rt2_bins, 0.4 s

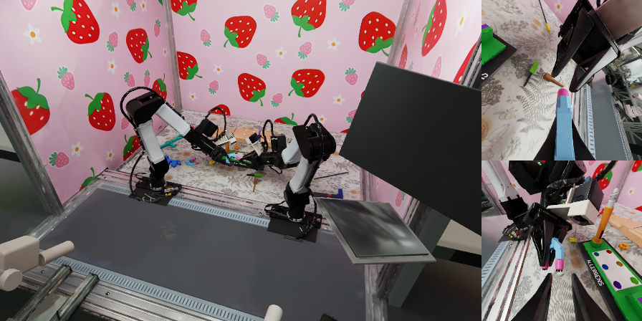R 172 -38 114, 12 95 -30, 98 -15 -8, 30. L 148 21 93, -17 -88 -43, -72 -19 67, 12. Camera -871 -350 872, 78 25 -58, 30 -95 0

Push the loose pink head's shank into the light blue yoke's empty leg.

0 133 124 165 153 174 131 151 128 127 132 127 131 130 255
